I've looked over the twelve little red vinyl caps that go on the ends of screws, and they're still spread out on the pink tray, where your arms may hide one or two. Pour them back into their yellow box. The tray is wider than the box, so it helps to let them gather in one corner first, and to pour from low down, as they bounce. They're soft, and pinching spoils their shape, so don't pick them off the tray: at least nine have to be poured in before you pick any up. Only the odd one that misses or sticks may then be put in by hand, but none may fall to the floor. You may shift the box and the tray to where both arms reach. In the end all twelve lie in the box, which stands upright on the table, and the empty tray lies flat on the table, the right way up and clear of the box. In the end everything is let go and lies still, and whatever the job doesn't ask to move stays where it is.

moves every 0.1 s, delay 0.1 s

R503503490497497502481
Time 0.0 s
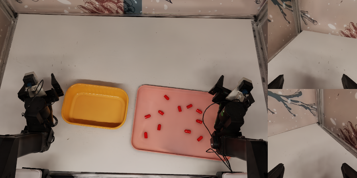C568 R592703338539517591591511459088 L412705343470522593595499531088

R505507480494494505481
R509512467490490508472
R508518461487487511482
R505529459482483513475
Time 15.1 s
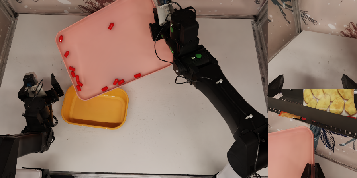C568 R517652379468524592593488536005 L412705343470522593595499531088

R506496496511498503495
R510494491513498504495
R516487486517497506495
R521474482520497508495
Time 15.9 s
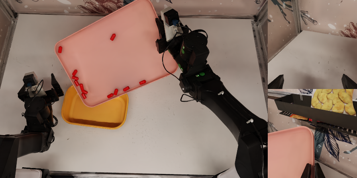C568 R520657372456504590589487544005 L412705343470522593595499531088

R522478485517498509495
R521480487514499508495
R516477488511501505495
R512476489509502502495
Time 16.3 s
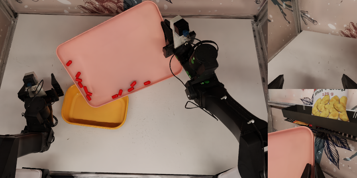C568 R523656369451491587587486548005 L412705343470522593595499531088

R505470485507505497495
R501467482506508493495
R493464479505511487495
R487461478505513483495
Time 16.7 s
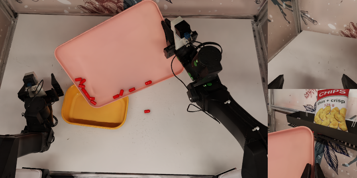C568 R521649364449488585585480548005 L412705343470522593595499531088

R483461478504515480495
R483465479504518478495
R483472480503520477495
R483477481503520476495
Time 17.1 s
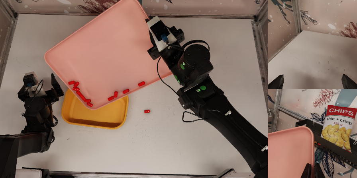C568 R508635355450490586582463543005 L412705343470522593595499531088

R487483484503520477495
R490486488503520479495
R497494496502519482495
R501502502501517485495
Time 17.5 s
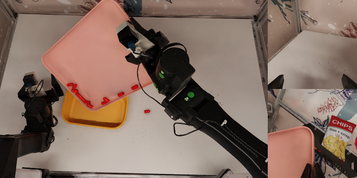C568 R497626347456494589577446535005 L412705343470522593595499531088

R508507506500514489495
R512505508500512493495
R513501507501509496495
R511497505501508498495
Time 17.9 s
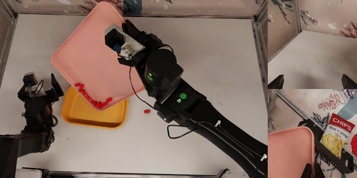C568 R495628347462499592573439530005 L412705343470522593595499531088

R510496504501507499495
R510496505501507499495
R508497504501505499495
R505499503501504499495
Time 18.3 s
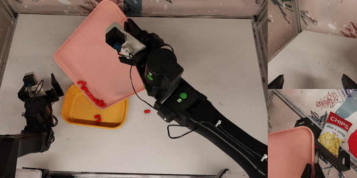C568 R497627347465499594574438527005 L412705343470522593595499531088

R503500502
hold
hold
hold
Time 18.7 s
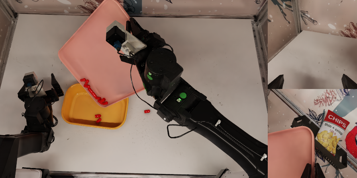C568 R498627348468499595574437524005 L412705343470522593595499531088

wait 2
R498498494503498501495
R497497488505497500495
R495496475510495500495
R494497462513493499495
R496492453516493500495
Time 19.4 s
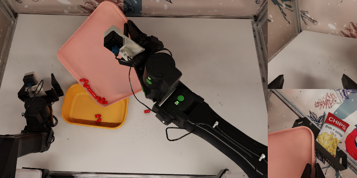C568 R496629345466496594572435524005 L412705343470522593595499531088

R499483451519494502495
R502477455520496503495
R504478459519498503495
R505481463517501501495
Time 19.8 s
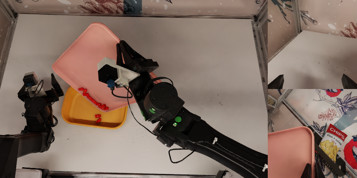C568 R491629331457484589568430520005 L412705343470522593595499531088

R505486463516502500495
R504489464515503499495
R504491464514504499495
R504492465514504498495
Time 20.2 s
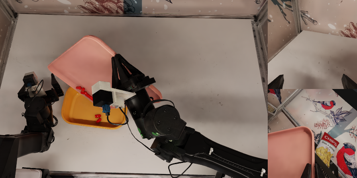C568 R489627320456472586567426510005 L412705343470522593595499531088

R504494465514504498495
R502497466514504497495
R500500466514504496495
R497504462515503494495
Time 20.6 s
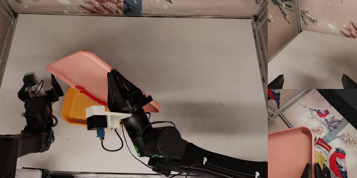C568 R487625309457463582566424500005 L412705343470522593595499531088

R495509458516503491495
R495513455517502489495
R497513454518502488495
R499512463517503489495
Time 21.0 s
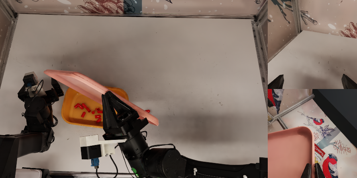C568 R484626295455454576561422489005 L412705343470522593595499531088

R500511470514503490495
R500509483510502492495
R500509490507502493495
R498509495505501494495
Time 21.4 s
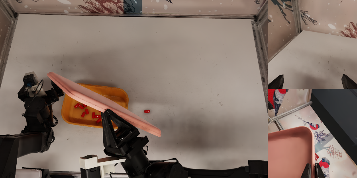C568 R485627287455448572558421480005 L412706343470522593595499531088

R495511495504500493495
R493513495504499492495
R492513495504498491495
R492511495503498493495
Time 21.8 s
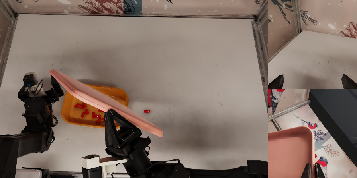C568 R486627287456447573557421478005 L412706343470522593595499531088

R493505495503498495495
R494501496502498497495
R495501497502498497495
R497502499
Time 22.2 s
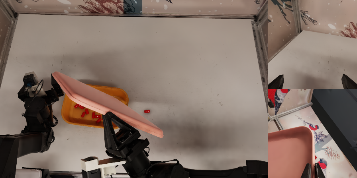C568 R484629286453448571554419477005 L412706343470522593595499531088

hold
hold
R502499501
R502498501
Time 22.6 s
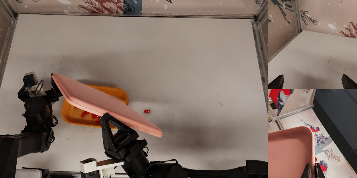C568 R483630286450449570552418476005 L412706343470522593595499531088

R502498501
R502498501
R502498501
R502498501
R502498501
R502498501
R502498501
R502498501
R502498501
R502498501
R506492508497501503495
R509486514495502504495
R517473529490503507495
R525461543485504509495
R533456556481504511495
